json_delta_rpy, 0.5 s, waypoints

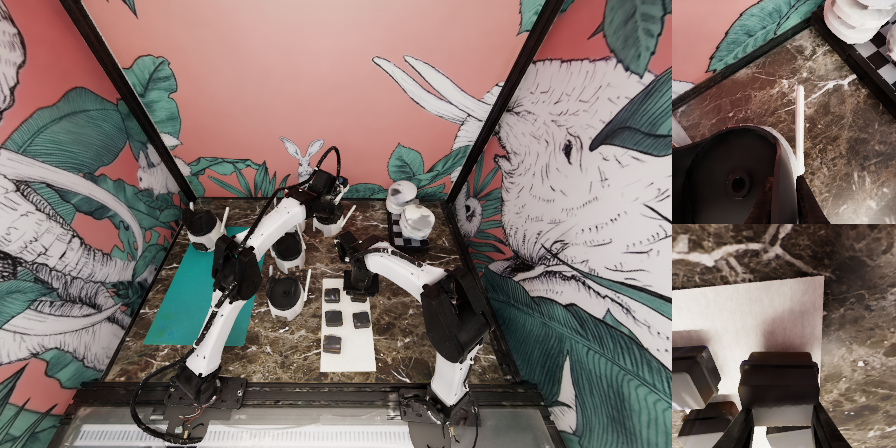R 273 -96 56, -2 -2 -100, -2 -100 2, 40. L 539 -10 141, 53 -36 -77, -55 -83 0, 16. Camera -56 -34 795, 64 3 -77, 6 -100 1

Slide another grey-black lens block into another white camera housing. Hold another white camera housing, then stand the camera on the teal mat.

{"right": {"position": {"x": 30.6, "y": -27.2, "z": 76.2}, "rotation": {"roll": 10.1, "pitch": -7.6, "yaw": -3.0}, "grip": 0.00}, "left": {"position": {"x": -17.4, "y": -51.1, "z": 79.6}, "rotation": {"roll": -18.8, "pitch": 0.7, "yaw": 10.5}, "grip": 0.00}}
